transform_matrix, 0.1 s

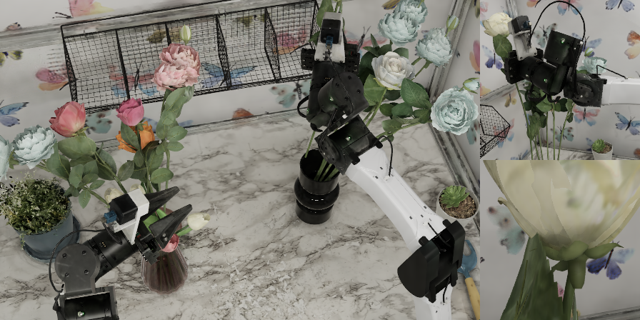R 517 -192 556, 88 -35 31, -38 -92 6, 5. L 220 146 519, 38 -91 18, -90 -40 -15, 34. Camera -377 176 1460, 57 -12 -81, -21 -98 0
right matrix: -0.268 -0.382 0.885 0.517 0.172 -0.922 -0.346 -0.192 0.948 0.060 0.313 0.556; gripper: 0.005
left matrix: -0.209 -0.902 0.377 0.220 0.111 -0.405 -0.908 0.146 0.972 -0.148 0.185 0.519; gripper: 0.034

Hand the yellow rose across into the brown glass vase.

right matrix: -0.198 -0.361 0.911 0.516 0.236 -0.920 -0.313 -0.188 0.951 0.153 0.267 0.577; gripper: 0.003
left matrix: -0.209 -0.903 0.376 0.220 0.111 -0.404 -0.908 0.146 0.972 -0.148 0.184 0.519; gripper: 0.033
